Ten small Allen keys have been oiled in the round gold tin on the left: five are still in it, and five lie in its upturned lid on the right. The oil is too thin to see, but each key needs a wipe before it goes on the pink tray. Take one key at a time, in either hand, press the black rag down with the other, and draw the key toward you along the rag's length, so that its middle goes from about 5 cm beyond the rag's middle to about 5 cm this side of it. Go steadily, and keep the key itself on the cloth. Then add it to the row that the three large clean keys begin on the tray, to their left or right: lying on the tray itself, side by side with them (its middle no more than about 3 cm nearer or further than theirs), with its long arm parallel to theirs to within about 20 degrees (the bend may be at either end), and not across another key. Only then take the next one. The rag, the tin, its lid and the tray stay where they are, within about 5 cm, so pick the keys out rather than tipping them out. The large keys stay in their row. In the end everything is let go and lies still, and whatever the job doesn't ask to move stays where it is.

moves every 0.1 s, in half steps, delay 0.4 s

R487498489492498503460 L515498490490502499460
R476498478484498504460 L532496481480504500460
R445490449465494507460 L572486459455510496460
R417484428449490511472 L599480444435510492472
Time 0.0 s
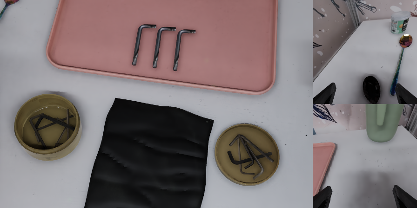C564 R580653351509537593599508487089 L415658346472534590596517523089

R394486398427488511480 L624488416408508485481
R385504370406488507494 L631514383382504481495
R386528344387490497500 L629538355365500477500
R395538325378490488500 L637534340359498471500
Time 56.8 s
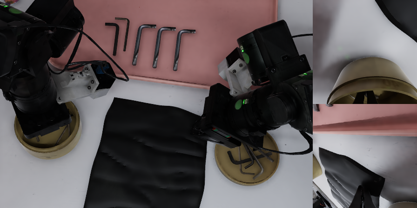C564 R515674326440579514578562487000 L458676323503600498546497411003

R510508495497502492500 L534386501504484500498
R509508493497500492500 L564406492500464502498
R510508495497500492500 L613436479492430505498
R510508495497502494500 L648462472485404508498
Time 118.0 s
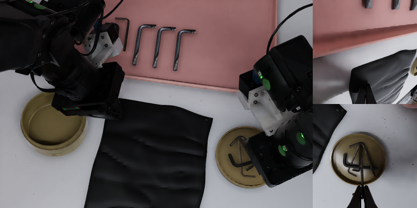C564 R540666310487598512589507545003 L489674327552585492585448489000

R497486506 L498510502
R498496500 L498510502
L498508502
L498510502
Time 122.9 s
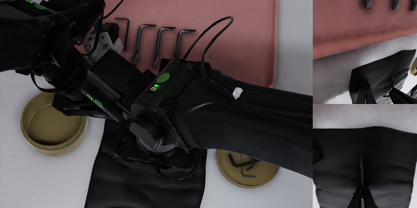C564 R500672317494597522598509485003 L490674327552585492584447489000

R508514417486500497498 L498508502
R508514419488500497498 L498508502
R510514421488500497498 L498508502
R512510433488500497498 L498508502
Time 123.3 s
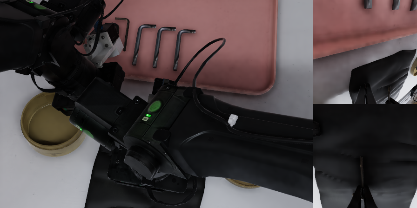C564 R498672309493597522598510486003 L490674327552585492584447489000

R515506442488500497498 L498508502
R518478456487500495498 L498508502
R521450464487500495498 L498508502
R531430487489500495498 L498508502
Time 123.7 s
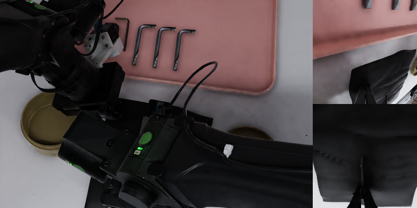C564 R496672301492597522598511486003 L490674327552585492584447489000

R536416515 L498508502
R545432568502498500498 L498508500
R557456607506496497498 L498508500
R560478647512492495498 L496508502
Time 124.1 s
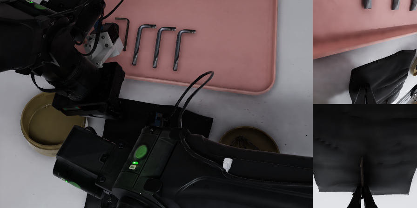C564 R497670296495598519599508486003 L490674327552585492584447489000

R557488669515488492498 L496508500
R550494686517484490498 L498508500
R547500690519482490498 L496508500
R541498677519482490498 L496508500
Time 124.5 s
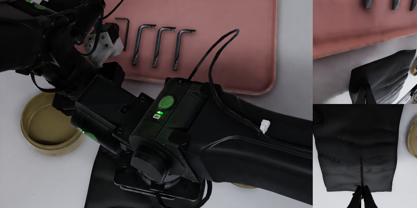C564 R503662307496598519598508483003 L490674327552585492584447489000

R538496663519482492498 L496508500
R526494624515484492498 L496508500
R519496591514484495498 L496508500
R511504551508488495498 L496508500
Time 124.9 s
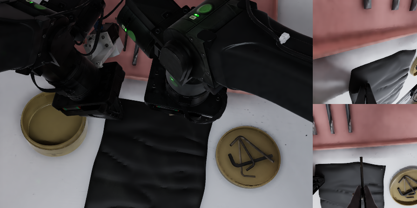C564 R512661336500597526598505483003 L490674327552585492584447489000

R509510531506490497498 L496508500
R508516525504494500498 L496508500
R508518523504496502498 L496508500
R506518520 L496508500
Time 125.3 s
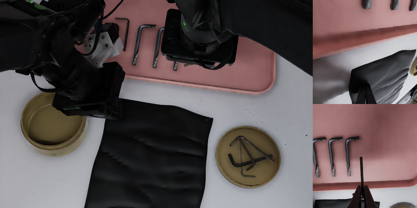C564 R517661355502595532599503487003 L490674327552585492584447489000

R508516515 L496508500
R507514509 L496508500
R505514506 L496508500
R506514503 L496508500
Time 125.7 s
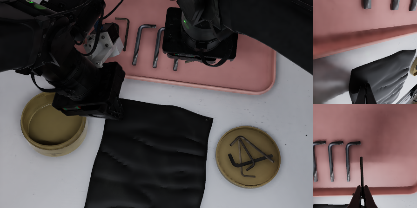C564 R517663357501594533600502490003 L490674327552585492584447489000

R506514503 L496508500
R506512503 L496508500
R502506504 L496508500
L496508500
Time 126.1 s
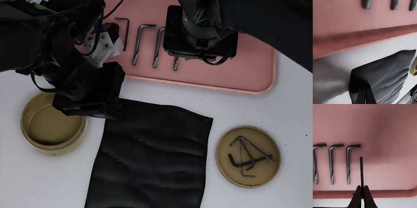C564 R517663358501594534600503491003 L490674327552585492584447489000

L496508500
L496508500
L496508500
L496508500
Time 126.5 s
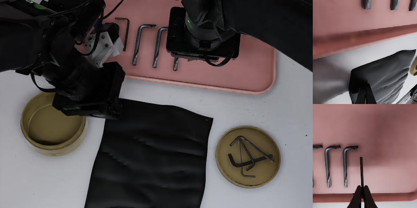C564 R518664359501594534600502491003 L490674327552585492584447489000

L496508500
L496508500
R500506500 L496508500
R500512504 L496508500
R499524506 L496508500
R499532508 L496508500
R499530508 L496508500
R501522506 L496508500
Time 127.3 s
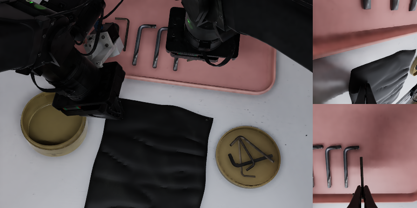C564 R518665359500594534600503491003 L490674327552585492584447489000

R499508508 L496508500
R499500508 L496508500
R499496508 L496508500
R499496506 L496508500
